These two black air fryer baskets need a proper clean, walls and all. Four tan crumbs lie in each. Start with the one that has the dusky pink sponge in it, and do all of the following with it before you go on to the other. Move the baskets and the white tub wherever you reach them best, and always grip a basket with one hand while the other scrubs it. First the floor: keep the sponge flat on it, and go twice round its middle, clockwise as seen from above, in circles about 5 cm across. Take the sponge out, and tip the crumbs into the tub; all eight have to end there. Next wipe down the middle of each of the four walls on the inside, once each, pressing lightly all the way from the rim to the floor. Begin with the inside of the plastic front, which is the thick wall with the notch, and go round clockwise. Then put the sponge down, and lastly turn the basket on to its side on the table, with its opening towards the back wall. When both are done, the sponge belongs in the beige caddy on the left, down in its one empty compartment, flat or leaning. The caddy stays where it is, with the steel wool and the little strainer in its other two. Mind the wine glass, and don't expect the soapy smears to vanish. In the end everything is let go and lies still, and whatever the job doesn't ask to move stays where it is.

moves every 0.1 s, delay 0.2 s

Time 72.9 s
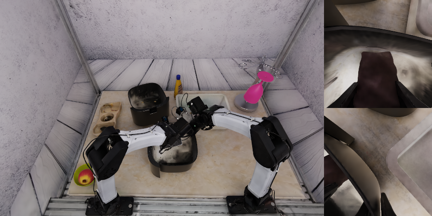C550 R528698380463590524567507574011 L507703366500589546597489520053

R499501498 L490517485497498505490
R500501498 L488508478496498506490
R501502499 L494498476496505504490
R502501500 L498488477496512501490
R502501500 L501481481497517499490
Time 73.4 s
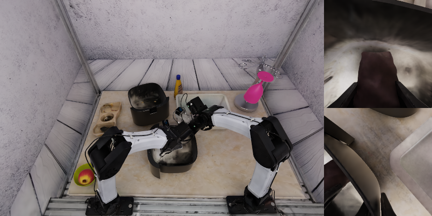C550 R527698380463590523565507575011 L507706362499590544598491519053

R502502500 L502481482496520498490
R502501500 L503485481495523499490
R502501500 L502489479494524499490
R501501500 L502487480495525498490
R501501499 L503483481495525497490
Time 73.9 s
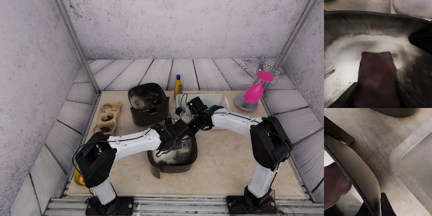C550 R527698380463590523565507575011 L511694358515589543599485497053

L500490486500535506490
L498498491506544515490
L498504495511553521490
L498504497514557523490
L498504498516559524490
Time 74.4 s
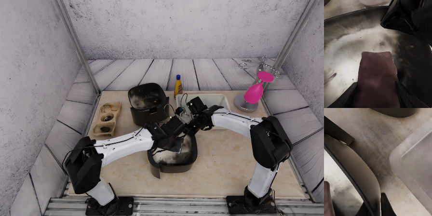C550 R527698380463590523565507575011 L512689353526590536589493455053

L498504499516560525490
L503501497512551516490
L508498495506541508490
L512494495501533501490
L516490495499528497490
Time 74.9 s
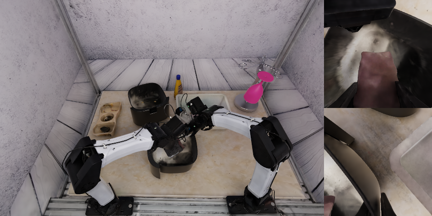C550 R527698379463590523565507575011 L512689353527590535542521412053

L518488495498526495490
L519489494497526495490
L519490495496525495490
L520492496496525495490
L514498496495518496490
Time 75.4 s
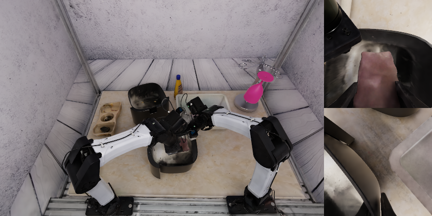C550 R527698379463590523565507575011 L517683352539588526516522404053

L508504495495512498490
L503507495495506499490
L503507496496504500490
L503507498496502499490
L503506499496502499490
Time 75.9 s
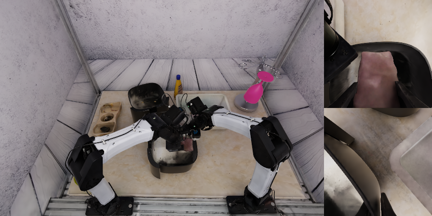C550 R527698379463590523565507575011 L520681352545587518500521402053

L502505499497501499490
L501502500
hold
hold
hold
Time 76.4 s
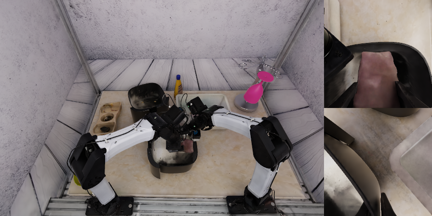C550 R527698379463590523566507575011 L521682351546588514498517402053

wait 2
L506499500
L512497499501500498490
L516498499502501496490
L518499498502501495490
L517506498502501495490
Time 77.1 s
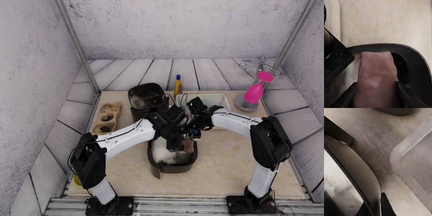C550 R527699379463590523566508575011 L522682351547587515498517402053

L514514498501501496490
L509524498
L508530497
R499499501 L508531497
R498499502 L508530497
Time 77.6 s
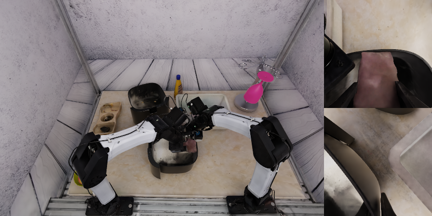C550 R528699379464590522566508574011 L524686352549585516498520402053

R498499502 L509528498501501496490
R498499502 L510528498502501496490
R498499502 L509527498501500496490
R498499502 L508525498501500497490
R498499502 L506521498501500497490
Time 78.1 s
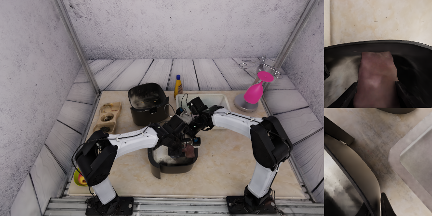C550 R528699379464590522566508574011 L524699351549586515497519402053

R498499502 L504519498
R498499502 L499519497500500499490
R498499501 L494519496499499502490
R499499502 L487510493498500503490
R498499502 L480502491497500504490
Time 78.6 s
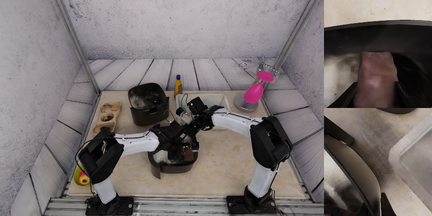C550 R528699379464590522566508574011 L523706351549586515497519402053

R499499502 L476493487496507506490
L475483483495515507490
L479475482495522507490
L483470484495526506490
L484470484495527506490
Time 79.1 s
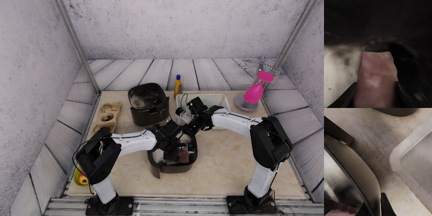C550 R527699379463590523566508575011 L517705349545589509491515402053

L482473481493528507490
L481477478492529507490
L480481476490529507490
L479483475488529507490
L478482475488529506490
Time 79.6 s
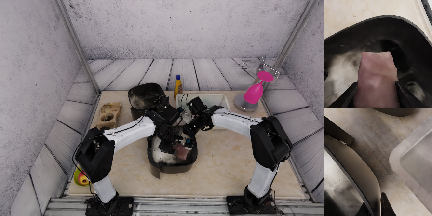C550 R527699379463590523566508575011 L514690350542591494458513410053

L481478479488529505490
L482475482489529504490
L485483482490521503490
L486493479490514504490
L487501477490508504490
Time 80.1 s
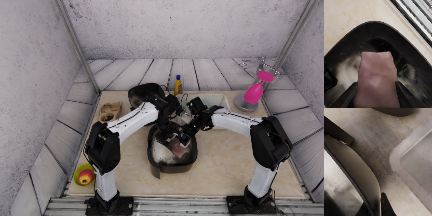C550 R527699379463590523566508575011 L512681351536591480434510426053

L491502481492504504490
L494501485493502503490
L495501487494501503490
L496501488495501502490
L497501492496501502490
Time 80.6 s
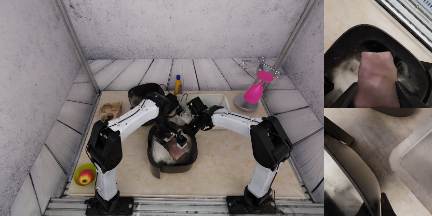C550 R527698379463590523565508575011 L509680347532591473427505432053

L499501494
L499502497
hold
hold
hold
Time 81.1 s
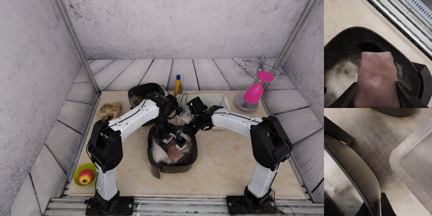C550 R527698379463590523565508575011 L508680345530590469427501432053

L500500494500501499490
L499500489
L498503484498502499490
L499502483498502499490
L501506489500502497490
L502512491500501497490
L502519493500501497490
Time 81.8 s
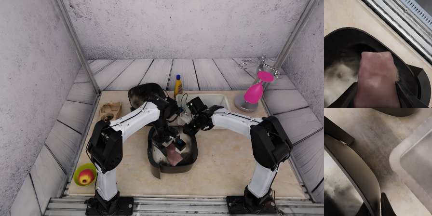C550 R527699379463590523565508575011 L507683342528590466426497433053

L503523494
R498499502 L503524494
R499499502 L503526495
R499499502 L504528495
R499499503 L504530495
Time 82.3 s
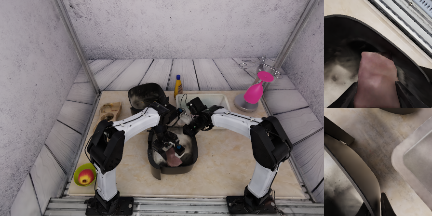C550 R527699378464591522565508576011 L507694342529590467426499433053

R499499502 L503530495
R499499502 L502529495497501500490
R499499502 L502525497
R499499502 L501521498498501500490
R499499502 L501517503500501499490
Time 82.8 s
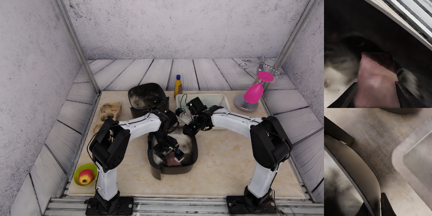C550 R527699378464591522565508576011 L508703343530590467426500433053

R499500502 L501514507502500499490
R499499502 L498504510
R499499502 L496496511500500501490
R499500502 L492478510
L490463507499500502490
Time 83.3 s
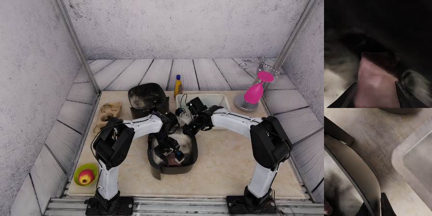C550 R527699379463590522565508576011 L508707344530590467425501434053

R502502497 L488450503500500501490
R503503494 L487441500502500500490
R504504493497498498490 L488434499506500498490
R503504493497498498490 L489429499509500496490
R503504493498498498490 L490436499510499495490
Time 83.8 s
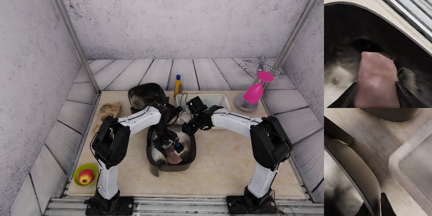C550 R526698381462589526566507575011 L507692348531589468425502434053

R503504493498498498490 L490446500509499496490
R503503494 L491454500509499496490
R503503495 L493456502509499496490
R502502496 L493468502508499497490
R501502498 L493478502506499498490
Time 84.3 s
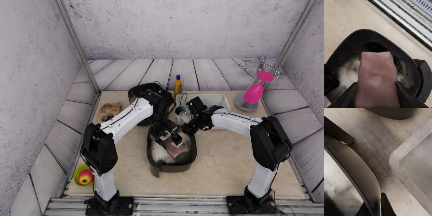C550 R527698380463590524566507575011 L507672347537590476425514435053

R501501498 L493488502504499500490
L494491503504499500490
L496491505504499499490
L496492505505498499490
L497492505504499499490
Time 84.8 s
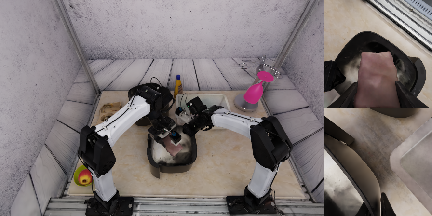C550 R527698379463590523566508575011 L506668347538590477426515435053

L498494503504499500490
L499497503
L499500502
hold
hold
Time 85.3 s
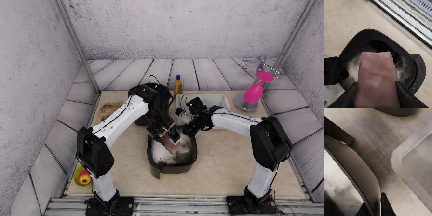C550 R527699379463590523565508575011 L505666348539590481426518435053

hold
hold
R509496497500508500490 L494499505501493500490
R517492493500515500490 L487497510503485500490
R525490488501522500490 L477496513504478500490
R527488487502526501490 L472497513504475500490
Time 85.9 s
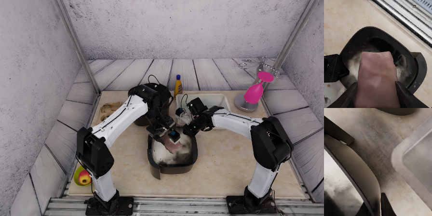C550 R528699378464590523567508574011 L504666349540590483428519434053

R526490485502529502490 L471499514503473500490
R524491485502531503490 L471501514503473500490
R522493485502531504490 L472502515503472500490
R522494485502532504490 L473502515503472500490
R523494485503533504490 L474502516504472500490
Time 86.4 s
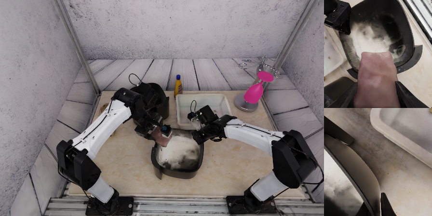C550 R541697368474591532584505555011 L492663353543590502452525416053

R523494486504534503490 L474503517504472499490
R521494485504534503490 L474504517504472499490
R521494485505535502490 L474504517504471498490
R520494485506536502490 L475504517505471498490
R521494485506536502490 L476504517506471498490
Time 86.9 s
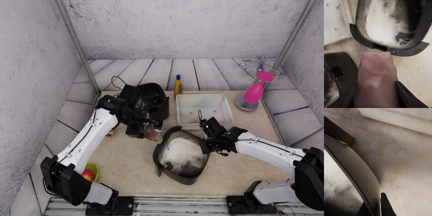C550 R550697356484591538596505527011 L481662357539589522483530406053

R522494486507537501490 L477504518506471497490
R522493486508537501490 L477504519506471497490
R521494486509538500490 L477506519507471497490
R521495486509539500490 L478506519507471496490
R517499489510534499490 L479507518508470496490
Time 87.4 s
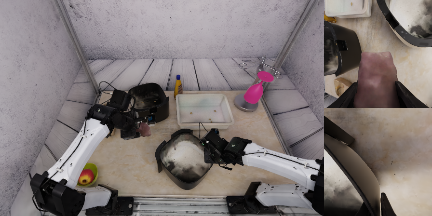C550 R556697342497592539600506493011 L471663360530586541519536409053

R514502492510529499490 L479506519509470495490
R513501500510521498537 L480507519509470495490
R512499507510516497537 L480508519510470495490
R514499510509512494527 L480508518510469494490
R518502508506508489500 L481509517511469494490
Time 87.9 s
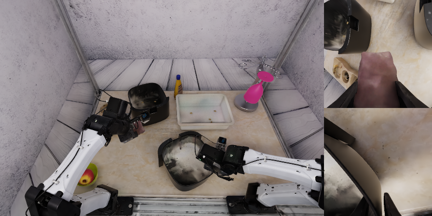C550 R555697335499591542594515469046 L463666362517582554549541423053

R520504506505505487500 L483509517511470494490
R521504506505504486500 L483509517512470494490
R519503506504503486500 L485510515512471493490
R517502504504502488500 L485510514513471493490
R513500504503501492500 L485510513514470492490
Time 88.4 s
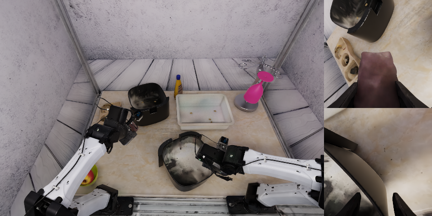C550 R556698336502590544592515464046 L457672364503578563572542445053

R508497503503500495500 L485510512515470492490
R505498502502500497500 L484511511515470492490
R503499501 L483511510516470492490
L482511509516471492490
L482512508517471492490
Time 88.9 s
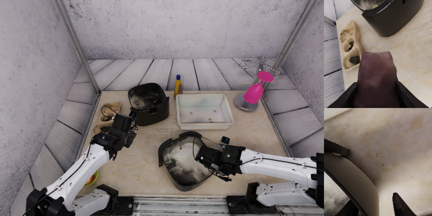C550 R559698337511588546593508463046 L451680365485572568589540479053

L482512507517471492490
L483512505518471493490
L482514504518471493490
L480516502518472493490
L478516501518472493490
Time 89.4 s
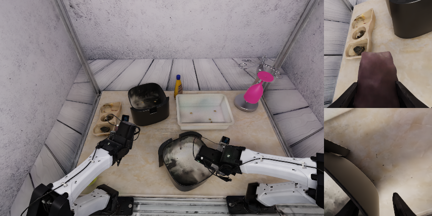C550 R559698337511588546593508463046 L446687364469564570594532513053

L479515500519472493490
L478515499519472493490
L478516497520473494490
L477516495520473494490
L476516494521473494490
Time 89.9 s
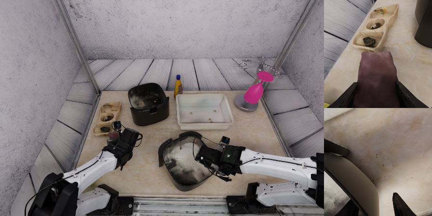C550 R559698337511588546593508463046 L439696363453558567587519545053

L477518496521474494490
L478522497522476494490
L482524499518482497490
L487521500514488499490
L492514503512492500490
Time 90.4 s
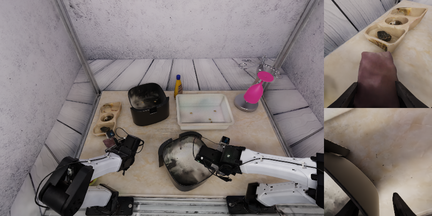C550 R559698337511588546593508463046 L433706361442553562575505566053

L494507504511494500490
L493505500507495502490
L492505497504495503490
L490507494502496505490
L490508492500496505490
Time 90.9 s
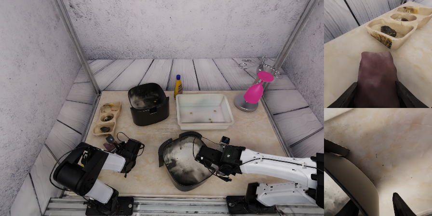C550 R559698337511588546593508463046 L432713362440550562571497571053

L489508491500496506490
L490507492500496506490
L490507491500497506490
L490504492500497505490
L491501493501497505490
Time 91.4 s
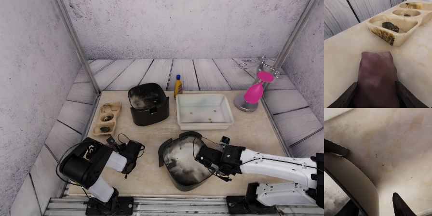C550 R559698337511588546593508463046 L432716361439551561570499571053

L492500494501497505533
L492500494500497505533
L491500494500497505528
L491501493500497505500
L492501494500497504500
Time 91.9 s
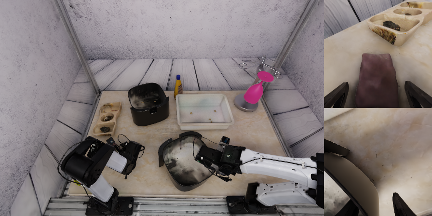C550 R559698337511588546593508463046 L431716361439550561570499571084

L495501495500498503500
L497499498
hold
hold
hold
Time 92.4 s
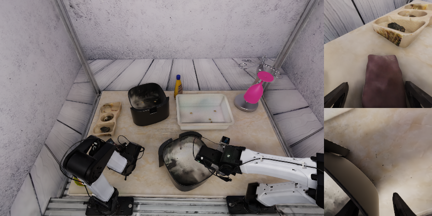C550 R559698337511588546593508463046 L429716359435547560568501573085

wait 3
R503487496499501499500 L499492496496500501500
R507474492498501497500 L497482492492500503500
R506457492499500497500 L500466494493502503500
R504447493501500498500 L505456499494503502500
R510445505507495499500 L518457505493510501475
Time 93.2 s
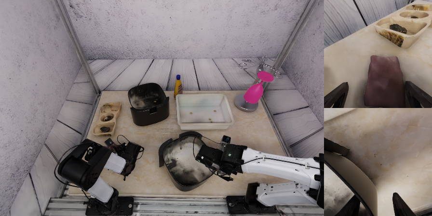C550 R560692336512588546593506464046 L429711358435548559568502573085

R517446516512490498500 L531463508490516502475
R524453522515489497500 L539474508488520502487
R524456524516489496500 L541481507487521502500
R520462523515489496500 L538485506488520501500
R517462522515489496500 L540484505489520501500
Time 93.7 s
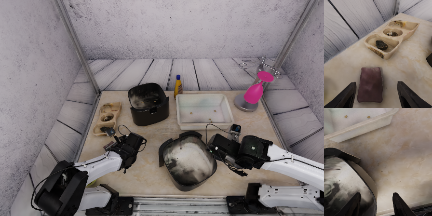C550 R566671340506581558596512473046 L438695363443549567577504563061

R515459522516489497500 L543481506490521500500
R510458522517489499500 L542481505491520499500
R509455522519489500500 L543480503492521499500
R508452521520489500500 L545480501492522499500
R503455520518489501500 L542481500492521499500
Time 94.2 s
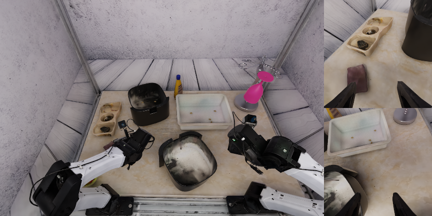C550 R576660345505571570598510482046 L451689365456554572588509547061

R500453518519489501500 L544480499493521499500
R499451517521488501500 L546481497493521499500
R498453515520489502500 L543483496493520499500
R499448515522489502500 L544485494493521500500
R497445514523488501500 L546487492493522501500
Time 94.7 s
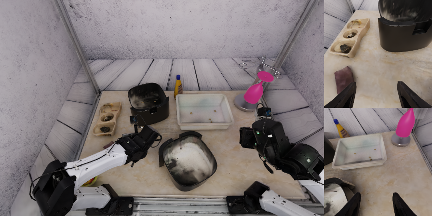C550 R585647349504555583599508490046 L467681365475559577597510523061

R496447513523489501500 L544489491493521501500
R495444511525489500500 L546489489493521500500
R495442510526489500500 L547490487494521500500
R495444509525490500500 L545491487494520500500
R499442508526492499500 L546492484494521500500
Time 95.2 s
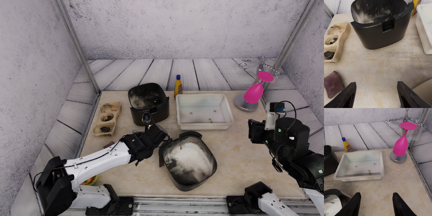C550 R589636351502541591600505496046 L480678363490562578599512504061

R501440506527493497500 L547492483495522500500
R502442505526494497500 L545492482495521500500
R497451504521493497500 L547493480495521499500
R490462503517492498500 L548494479496522499500
R487469503513491499500 L546494479496521499500
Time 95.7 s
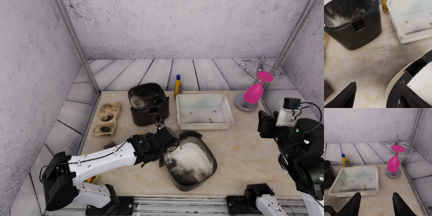C550 R596624352506521598600501493046 L496676357507566575597513479061

R489472502512493500500 L547495477496522499500
R491474502511494501500 L549493475497522498500
R493475502511495501500 L548492475497521497500
R495477501509497501500 L548492473498522496500
R496481501508498501500 L549492472498522496500
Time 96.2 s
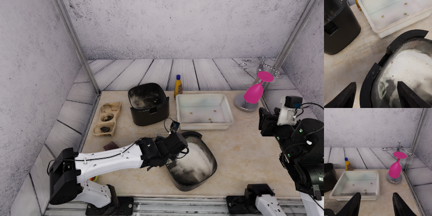C550 R593621352501517598600500499046 L508677350520569569590514460061

R499486500506499501500 L547492472498522496500
R500493501503500501500 L549492470498522496500
R500498500 L549492469498523496500
L547492469498522495500
R502501500 L548493467498523495500
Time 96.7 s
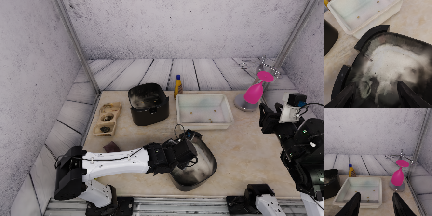C550 R592616352498509600600500502046 L521678340534571562579514441061

L548493465498523495500
L547492464498522495500
R500502500 L543492466498521495500
R500503500 L537492470499518495500
R501503500 L533492474499516495500
